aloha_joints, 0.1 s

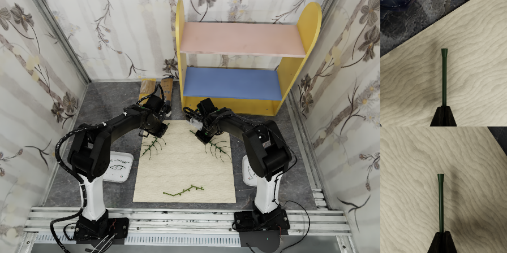R joints 25 109 73 -35 -8 -23, 365 -104 39, 20 26 -94, 76 -65 -1, 4. L joints -27 119 87 -41 3 6, 403 90 37, 23 -17 -96, -57 -82 1, 4. Camera -123 -50 894, 54 0 -84, -4 -100 -3
[-0.465, 2.069, 1.512, -0.715, 0.060, 0.100, 0.04, 0.434, 1.911, 1.278, -0.616, -0.148, -0.405, 0.04]

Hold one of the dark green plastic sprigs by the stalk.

[-0.429, 2.077, 1.599, -0.834, 0.264, 0.695, 0.00, 0.437, 1.813, 1.222, -0.768, -0.329, -0.965, 0.00]
